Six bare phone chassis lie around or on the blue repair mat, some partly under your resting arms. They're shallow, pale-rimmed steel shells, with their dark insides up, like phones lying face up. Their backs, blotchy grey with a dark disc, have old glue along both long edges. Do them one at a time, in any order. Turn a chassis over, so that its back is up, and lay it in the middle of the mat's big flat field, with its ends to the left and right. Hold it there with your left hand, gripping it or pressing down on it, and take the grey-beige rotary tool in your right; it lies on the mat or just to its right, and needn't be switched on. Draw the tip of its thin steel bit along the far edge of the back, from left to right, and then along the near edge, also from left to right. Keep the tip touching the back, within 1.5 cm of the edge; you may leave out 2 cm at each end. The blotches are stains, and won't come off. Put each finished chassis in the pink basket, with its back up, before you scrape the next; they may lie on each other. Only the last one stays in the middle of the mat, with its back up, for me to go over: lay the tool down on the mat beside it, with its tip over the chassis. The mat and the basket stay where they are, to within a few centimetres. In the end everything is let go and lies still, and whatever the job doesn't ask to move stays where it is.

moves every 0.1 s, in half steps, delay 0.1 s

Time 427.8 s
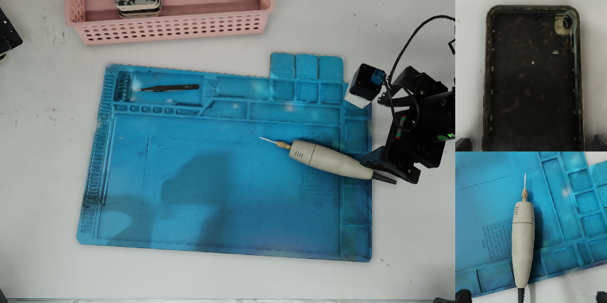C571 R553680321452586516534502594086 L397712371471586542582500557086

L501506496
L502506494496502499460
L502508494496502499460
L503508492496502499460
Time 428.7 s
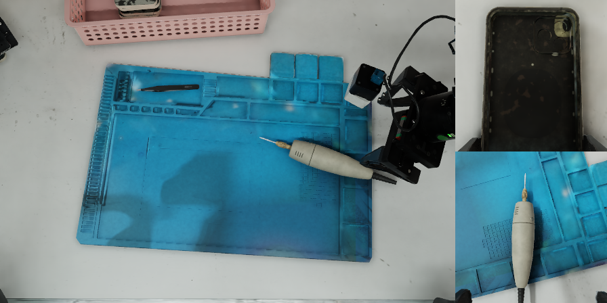C571 R553680321452586516534502594086 L397712371471587541582501558070

L510420493502502497490
L519396491507506493490
L523372495513506492490
L519378508518506496490
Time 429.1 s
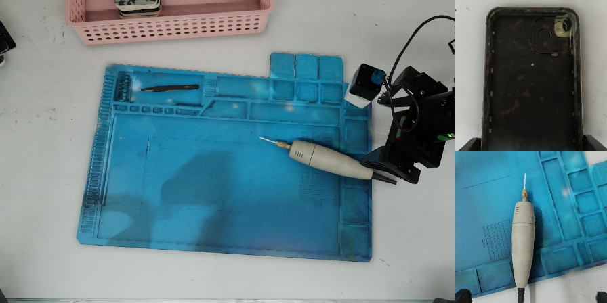C571 R553680321452586516534502594086 L399707367474590535582502557070

R495492504500502507500 L533382506524510490490
R491482506500506514500 L550394496529514484490
R485476507498508520500 L561398487530518479490
R477464511498510530500 L572402478532520476490
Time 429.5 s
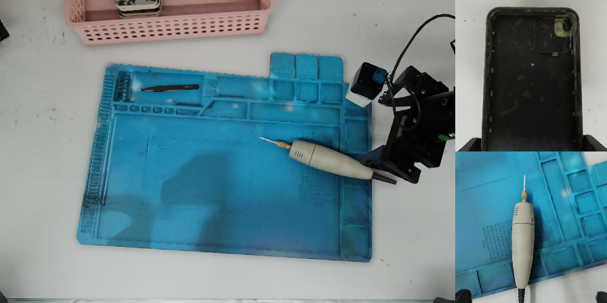C571 R553679321449585516536504593086 L403696364481589542584493554070

R470452515498512538500 L581408479534522473490
R470450515498512538500 L578422484532522476490
R466442517498512540500 L583420488536522474490
R464440519499514543500 L585416492540522472490
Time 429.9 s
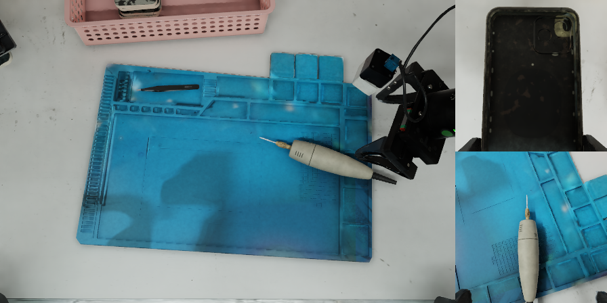C571 R550675322439577517541513590086 L412689358495587549586479546070

R466442520501512540500 L577416491539520473490
R468438521501514543500 L579410492541522473490
R466434520502514546500 L583408490543522471490
R470438518503514541500 L579416490539522473490
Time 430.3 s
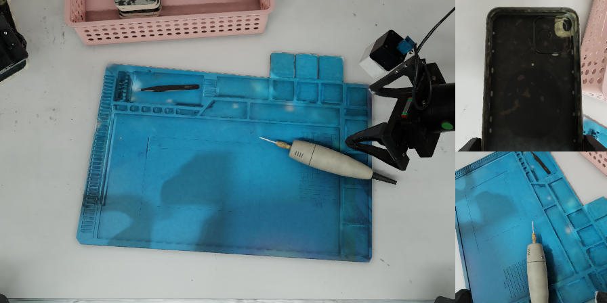C571 R546669325427566521545522586086 L422684353511581557586464536070

R470440515501512543500 L583412488540522472490
R468444514497514545500 L585410487541524470490
R471450514497512542500 L578414487540522472490
R471444514499512543500 L582410485541522470490
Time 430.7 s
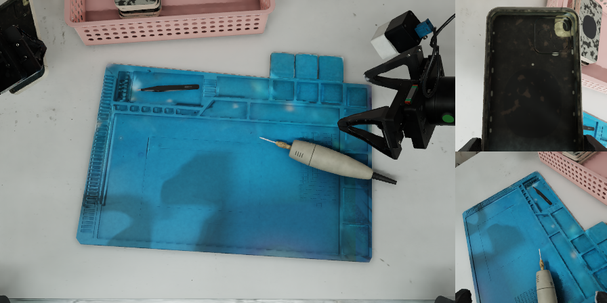C571 R542662326419552527548532582086 L433678348526573563583450524070

R468438517500512544500 L583406483542524469490
R472442515501510540500 L579412482540522472490
R471438516503512541500 L581408479541524470490
R470436518503512544500 L585406477544524470490
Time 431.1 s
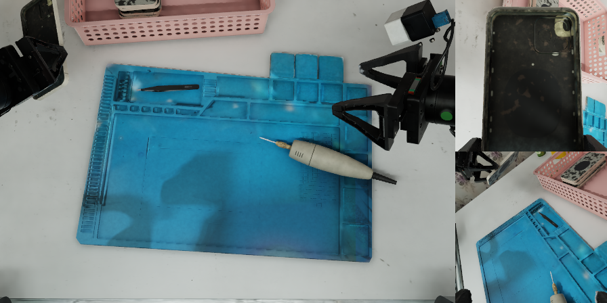C571 R540657328414539533548542577086 L441674344538564566578439514070

R470440515504510540500 L578410477540522472490
R469430520505510541500 L581404476542522469490
R468424521507510542500 L580400474543524467490
R471430516508510537500 L575406475541522470490
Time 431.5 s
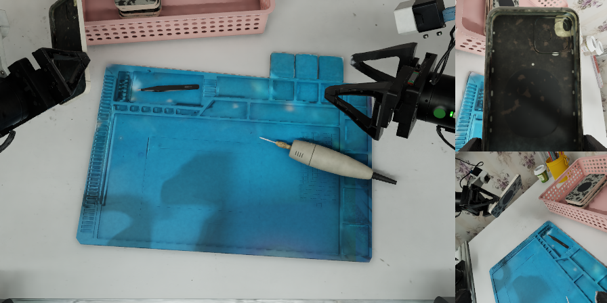C571 R536652330411523539545555571086 L453668339553550568569427500070

R474426516508512540500 L577402471542522469490
R476420520510516541500 L579398468546524466490
R479424519511516537500 L572402468542522469490
R479422519509518539500 L573398466543522467490
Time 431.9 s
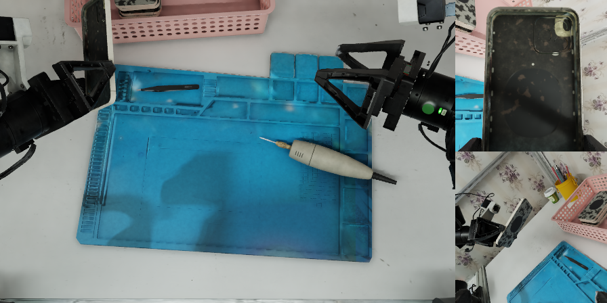C571 R532646332410508543538564567086 L464663334565537566558420487070

R480422520510520541500 L574390465547522465490
R484434518508518537500 L568396463543520467490
R485436521505520541500 L568394460544520465490
R487432522504522542500 L569386458547520462490
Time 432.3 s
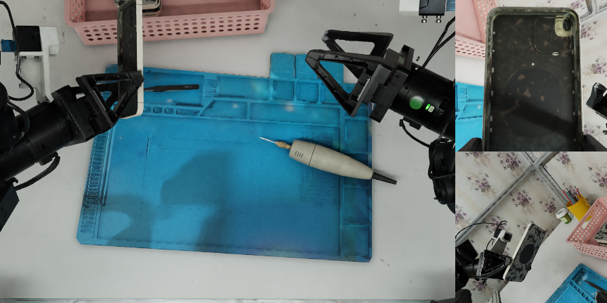C571 R528638334413494549531570564086 L475657329575523562546415475070

R487438518504520540500 L561392460546518464490
R479438509504518540500 L561392460546516464490
R467438501504514542500 L559392459545516461490
R463446496504510540500 L555396458541514463490
